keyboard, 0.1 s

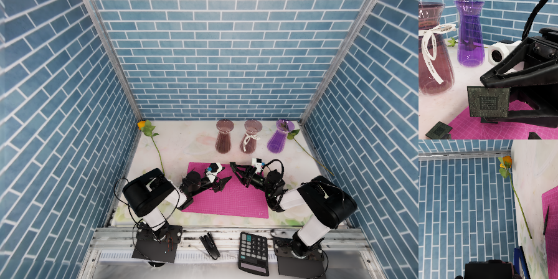R 127 736 422, -82 3 58, 1 100 -4, 35. L 77 741 402, 87 7 48, 49 -4 -87, 55. Camera 887, 0 77 64, 100 0 0

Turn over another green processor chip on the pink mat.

R> x35 L> r1
